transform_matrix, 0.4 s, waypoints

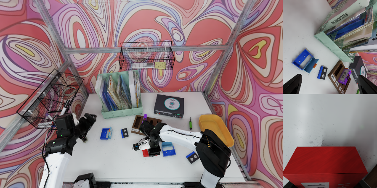R 197 -24 50, -4 17 -99, 98 22 0, 66. L 280 319 243, 79 -9 -61, 45 -59 67, 89. Camera -89 3 843, 70 3 -71, 1 -100 -3
right matrix: -0.218 0.975 -0.035 0.197 0.961 0.221 0.165 -0.024 0.169 0.002 -0.986 0.050; gripper: 0.066
left matrix: 0.419 0.448 0.789 0.280 0.805 -0.586 -0.094 0.319 0.421 0.675 -0.607 0.243; gripper: 0.089

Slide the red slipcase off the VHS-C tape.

right matrix: -0.200 0.970 -0.139 0.199 0.798 0.244 0.551 -0.021 0.568 -0.001 -0.823 0.063; gripper: 0.024
left matrix: 0.420 0.447 0.790 0.280 0.803 -0.589 -0.094 0.319 0.423 0.674 -0.606 0.243
